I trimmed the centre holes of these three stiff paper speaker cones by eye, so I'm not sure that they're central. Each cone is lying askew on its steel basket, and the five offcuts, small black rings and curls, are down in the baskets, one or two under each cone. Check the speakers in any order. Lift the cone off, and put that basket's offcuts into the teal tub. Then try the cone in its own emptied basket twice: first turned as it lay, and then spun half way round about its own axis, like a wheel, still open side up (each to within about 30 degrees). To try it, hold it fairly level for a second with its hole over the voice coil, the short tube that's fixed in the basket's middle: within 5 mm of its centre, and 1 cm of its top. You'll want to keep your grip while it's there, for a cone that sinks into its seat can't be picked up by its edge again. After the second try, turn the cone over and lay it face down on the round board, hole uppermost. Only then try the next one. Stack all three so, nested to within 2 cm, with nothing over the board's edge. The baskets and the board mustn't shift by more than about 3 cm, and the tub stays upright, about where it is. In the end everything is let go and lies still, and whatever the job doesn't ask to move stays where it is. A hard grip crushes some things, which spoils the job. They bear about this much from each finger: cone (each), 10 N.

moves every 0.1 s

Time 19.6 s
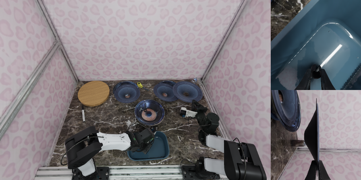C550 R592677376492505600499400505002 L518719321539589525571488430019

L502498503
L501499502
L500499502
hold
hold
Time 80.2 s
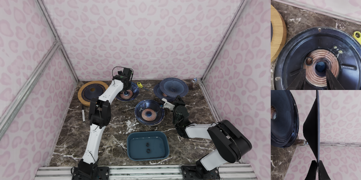C550 R570677386523506597500400506002 L474699423487584552594493534037

L485513499499463501500
L485517495498468502500
L485520491497473503500
L488523488496482504500
L492524489496489504500
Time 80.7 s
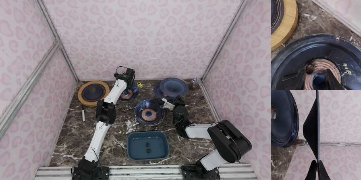C550 R570677386523506597500400506002 L471706426473585546577490563037

L495517489496495505500
L497510492497497505500
L498505495499499504500
L499505495498499504500
L499504494498500504500
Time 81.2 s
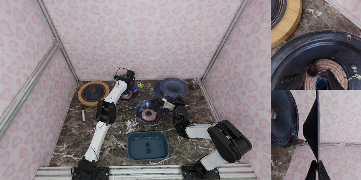C550 R570677386523506597499400506002 L470709424471585544575492565037

L499500495499500504500
L499501495499500504500
L498501495499500503500
L498500497
L498497499
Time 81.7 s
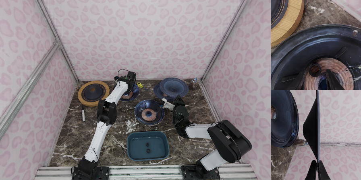C550 R570677386523506597499400506002 L470711423468585542576496565037

L499493501
L500492501
L500493501
L500492502
L500492502
L501492502
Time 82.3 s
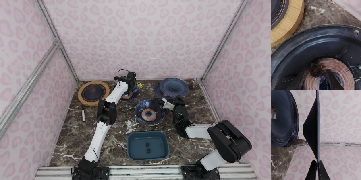C550 R570677386523506597499400506002 L470711423468585542575496565037

L500493502
L500495501
L500498501
hold
L500502500
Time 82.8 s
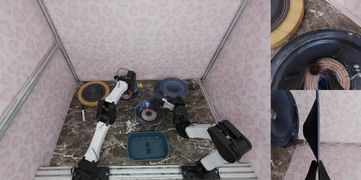C550 R570677386523506597499400506002 L470709423468584543575495565037

L500502500
L500502500
L500502500
L500502500
L498507500
L496512501
L496515500
L498513502
L499506502
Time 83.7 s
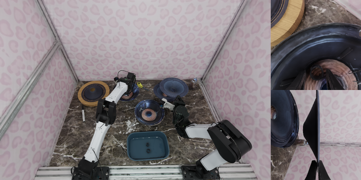C550 R570677386523506597499400506002 L469713423467584543575495566037

L501504502
L501503500
L501503499
L501503499498501500480
L501503499498501500480
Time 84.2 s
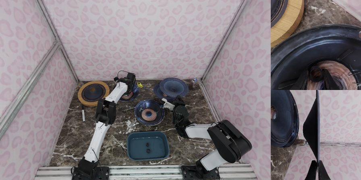C550 R570677386523506597499400506002 L469713423468584544575495566026

L501502499498501500489
L501504499
L501505499
L501506499
L503487496498508501506
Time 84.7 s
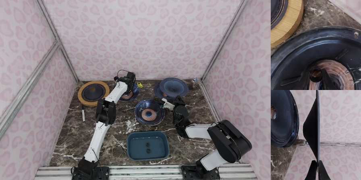C550 R570677386523506597499400506002 L469712423468584544576495565023

L506471493497517502500
L510457487496524503500
L514438485499528502500
L517438477501529501500
L518451467500529502500
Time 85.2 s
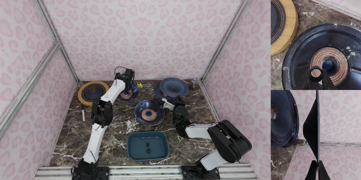C550 R570677386523506597499400506002 L471699417478586546591501542023

L524472457500530502500
L530486454500531502500
L531492452501531501500
L531489455503530500500
L530486456505529499500
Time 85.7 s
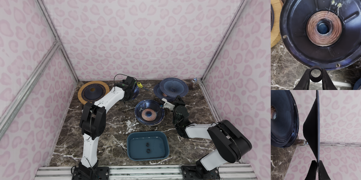C550 R570677386523506597499400506002 L479698394490589544599508506023

L530485456505529498500
L530486454504529498500
L530488453503529498500
L529491451503529499500
L529493449502529499500
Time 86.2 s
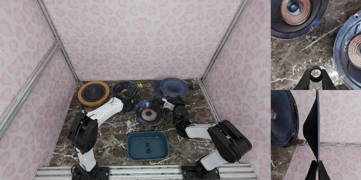C550 R570677386523506597499400506002 L488696373505590543595509470023

L528494448502528499500
L527494448501528499500
L526494447501528499500
L525495446500528500500
L524497444500528500500
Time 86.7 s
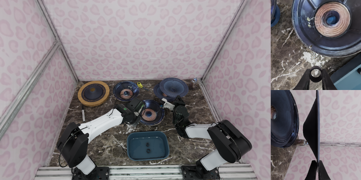C550 R570677386523506597499400506002 L498695352518591538578510438023

L522499443499528501500
L520500441498527501500
L520500442497527501500
L518505445497526501500
L515510449497526502500
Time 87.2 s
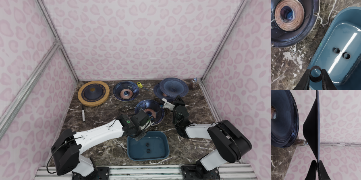C550 R570677386523506597499400506002 L507695330527592528550511414023

L510524460497525502500
L507534470497525501500
L505544484498523500500
L507550493499521499500
L509548499500515497500
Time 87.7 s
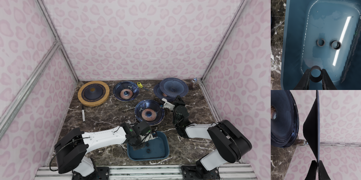C550 R570677386523506597499400506002 L506711320526595515524509403023

L510542501501509495500
L511523502501505494500
L512509503502503493500
L510502503501501494500
L506502501500501496500
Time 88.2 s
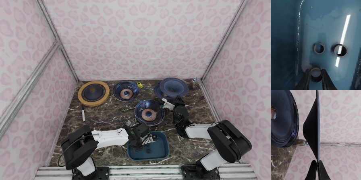C550 R570677386523506597499400506002 L508718321529594515518509402023

L503503499499500497500
L502503498
L501504498
L500503498
hold
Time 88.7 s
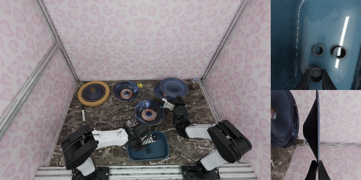C550 R570677386523506597499400506002 L509719321532594514518508402023

hold
hold
hold
hold
L499500500500500500516
L499500500500500500516
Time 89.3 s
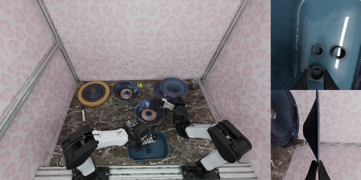C550 R570677386523506597499400506002 L509719321532594514518508402032

L499500500500500500510
hold
hold
hold
L500479499501497499500
L500458499502495499500
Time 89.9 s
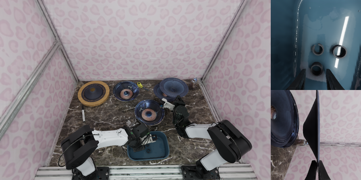C550 R570677386523506597499400506002 L508718320531594513519507402037

L501439500503492497500
L503426504504490496500
L495433511504487497500
L484445518502485499500
L475458531502482500500
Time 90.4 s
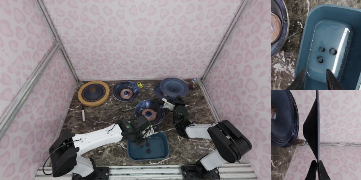C550 R570677386523506597499400506002 L510695324536591520531508405037

L471463543502480498500
L470465552504479496500
L472466555505480495500
L474465557506480494500
L476465558506481493500
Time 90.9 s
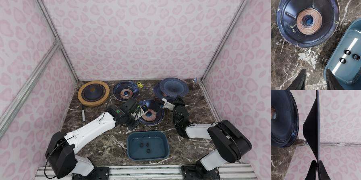C550 R570677386523506597499400506002 L497684347533588534558510419037

L477469559505481493500
L478472558504481493500
R479502503 L479472557504481493500
R459504506500501501500 L480470558504481493500
R442506511 L479470559505480493500
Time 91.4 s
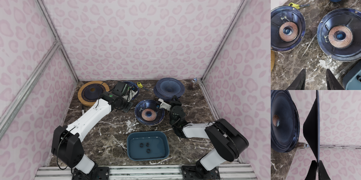C550 R560677386520505598499400506002 L487675371529583547578508438037

R441509513499503501500 L477471559505480493500
R446510512499505501500 L476472558504479493500
R448511512499506501500 L475471559504479493500
R447512512499506501500 L475471559505479493500
R447513512498506501500 L474472557504478493500
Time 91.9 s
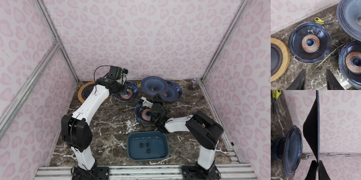C550 R534678391519505598501400505002 L478666396523578558592502461037

R446514511498505500500 L482481537502484496500
R446516511497505500500 L490488518501490498500
R445518510497505499500 L495495502500495500500
R445520510497505498500 L498495500500497501500
R444521510497504498500 L498494501
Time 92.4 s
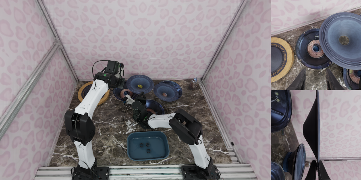C550 R508679395520505598504400505002 L474663403520577560595499470037

R444522510497504498500 L498493501
R445522510496504497500 L499494502
R446523510496504497500 L500496502
R459529508496503496500 L501498501
R471537505496503495500 L502499501
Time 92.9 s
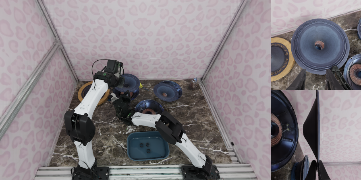C550 R485681399520506598506400505002 L473662403518577562596500472037

R488545503496503494500
R497548503497503495500
R502542502498503497500
R502535501499503499500
R502529501
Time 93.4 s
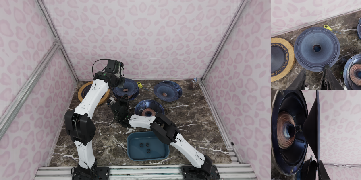C550 R482693400521508597501400508002 L473662403518577562596501472037

R502527501
R502526501
R502524501
R502522501
R502521501
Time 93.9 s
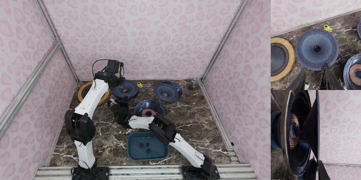C550 R482697400521508597501400508002 L473662403518577562596501472037

R502519501
R502518501
R503516501
R503515501
R503515501
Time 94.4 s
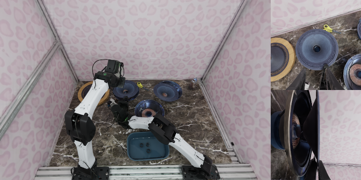C550 R482698400521508597502400508002 L473662403518577562596501472037

R503516501
R502514501
R501508501
hold
R501498501
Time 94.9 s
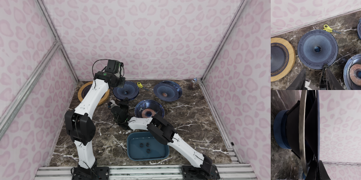C550 R483701400523508597502400508002 L473662403518577562596501472037

hold
hold
hold
hold
hold
hold
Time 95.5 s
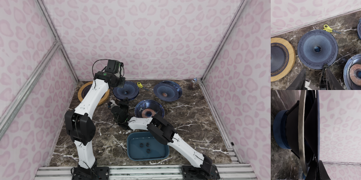C550 R483701400523508597502400508002 L473662403518577562596501472037

hold
hold
hold
hold
hold
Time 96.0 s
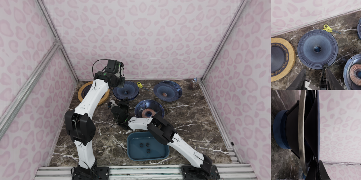C550 R483701400523508597502400508002 L473662403518577562596501472037

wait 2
R500493500
R500487500
R500471500
R500455500
R503441499500497500500 L490496494504505499512
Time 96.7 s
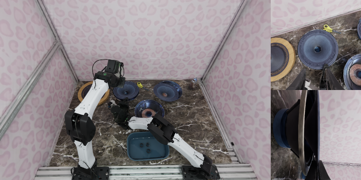C550 R483700399523509597499400509002 L474662403518577562596501472040

R506431498501494502500 L480492489508511498512
R514435492502485503500 L470486480517520499507
R519449487502477502500 L462469478528527499500
R525464482503470501500 L470459480538532502500
R523468481504464504500 L481456485543536504500
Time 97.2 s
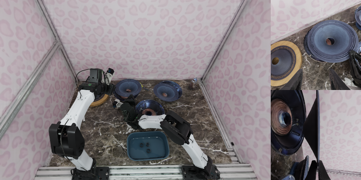C550 R493687394505512599495401512002 L458663394531566568588507453049

R520466479506460506500 L493464488544537508500
R517460477507458508500 L500472488544537511500
R514456474508456509500 L505476487544535513500
R512457471508455509500 L506476486546534515500
R511460468508454508500 L509475485547533516500
